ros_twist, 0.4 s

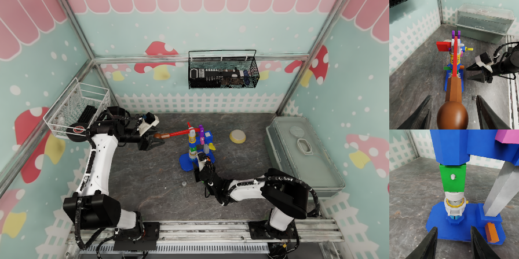R 291 25 106, 86 37 -34, 39 -92 -1, 43. L 309 193 309, 31 -82 -48, -93 -36 1, 57. Camera -115 47 883, 63 -1 -78, -1 -100 0

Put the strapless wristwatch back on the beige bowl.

right_twist: {linear: {x: 0.000, y: 0.000, z: 0.000}, angular: {x: 0.00, y: 0.00, z: 0.00}}
right_gripper: {position: 0.044}
left_twist: {linear: {x: -0.033, y: 0.037, z: 0.019}, angular: {x: 0.00, y: 0.03, z: -0.03}}
left_gripper: {position: 0.058}
